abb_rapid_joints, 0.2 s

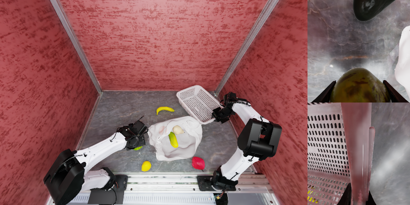R joints -16 107 84 -58 -10 48, 375 -383 95, 18 11 -98, -88 -43 -21, 14. L joints -38 77 45 -45 -5 -55, 206 162 62, 22 -5 -97, 28 -95 11, 69. Camera -51 57 799, 63 0 -77, 0 -100 1
T_ROB_R: MoveAbsJ [-16.1,106.7,83.8,-58.4,-9.7,48.4], vmax, fine, tool0;
T_ROB_R: g_MoveTo 14.5;
T_ROB_L: MoveAbsJ [-38.1,77.2,44.8,-45.5,-5.5,-54.8], vmax, fine, tool0;
T_ROB_L: g_MoveTo 68.8;

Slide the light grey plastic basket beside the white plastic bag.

T_ROB_R: MoveAbsJ [-18.2,101.8,77.4,-55.5,-6.9,61.6], vmax, fine, tool0;
T_ROB_R: g_MoveTo 10.8;
T_ROB_L: MoveAbsJ [-39.1,72.4,51.9,-57.1,-5.8,-54.4], vmax, fine, tool0;
T_ROB_L: g_MoveTo 65.1;
